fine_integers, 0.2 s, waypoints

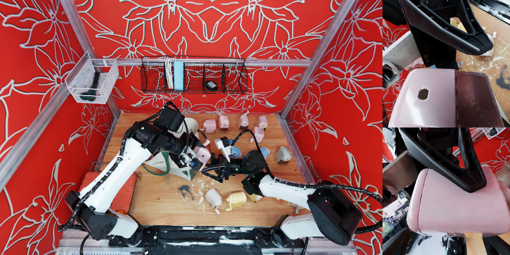R 188 24 289, -7 99 16, 78 15 -60, 91. L 222 47 311, 11 -67 -73, -55 57 -61, 78. Camera -135 67 880, 65 0 -76, 0 -100 0
18767,2373,28869,-12785,-6819,-6952,9060,22237,4651,31081,8806,-26838,10975,7835

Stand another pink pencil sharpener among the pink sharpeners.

19998,4164,29607,-12882,-6572,-7473,9160,22239,4651,31089,8802,-26841,10990,3771
